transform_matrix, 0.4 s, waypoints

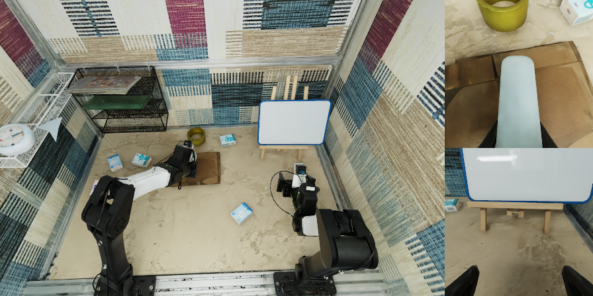R 370 -323 97, 96 -4 -27, -4 -100 2, 93. L 459 105 59, 65 -13 -75, -20 -98 0, 27. Camera -108 -48 901, 62 1 -79, -2 -100 -3
right matrix: 0.269 -0.041 0.962 0.370 0.007 -0.999 -0.045 -0.323 0.963 0.019 -0.268 0.097; gripper: 0.093
left matrix: 0.735 -0.202 0.648 0.459 -0.150 -0.979 -0.134 0.105 0.661 0.001 -0.750 0.059; gripper: 0.027

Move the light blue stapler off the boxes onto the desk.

left matrix: 0.740 0.207 0.640 0.344 0.153 -0.978 0.140 0.210 0.656 -0.006 -0.755 0.061; gripper: 0.012
